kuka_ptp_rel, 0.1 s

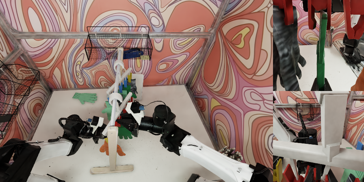R joints 43 70 47 19 -35 -2, 223 28 325, 22 98 -5, 98 -22 -1, 20. L joints -19 85 23 63 72 0, 223 56 207, -2 -100 1, -100 2 0, 8. Camera -62 -29 807, 68 -3 -74, -1 -100 3

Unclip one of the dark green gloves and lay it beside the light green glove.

R: GRIP(8.5)
L: PTP_REL {A1 1.99, A2 0.56, A3 -2.16, A4 -0.29, A5 0.94, A6 0.58}
L: GRIP(0.0)
